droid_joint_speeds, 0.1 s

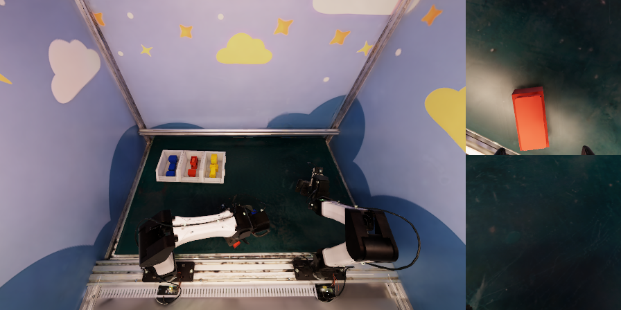R joints -2 86 29 20 10 8, 369 -350 63, 76 -20 -62, -27 -96 -1, 97. L joints -71 97 70 -63 -14 -104, 129 39 90, 23 10 -97, 53 -85 4, 50. Camera -113 48 908, 63 -1 -78, -1 -100 0

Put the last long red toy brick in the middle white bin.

[0.00, 0.00, 0.00, 0.00, 0.00, 0.00, 0.01, -0.14, 0.11, 0.06, 0.00, 0.01, -0.22, 0.49]
